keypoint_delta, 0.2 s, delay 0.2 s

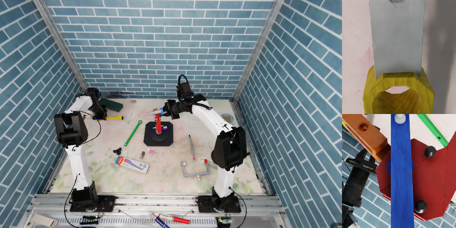R -45 618 534, -78 60 17, 24 54 -81, 13. L -435 800 648, 5 97 23, 0 -23 97, 14. Camera 861, 1 76 65, 100 -1 0

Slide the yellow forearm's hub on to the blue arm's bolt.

R500500500503507489497493511 L536458496538466550528472584
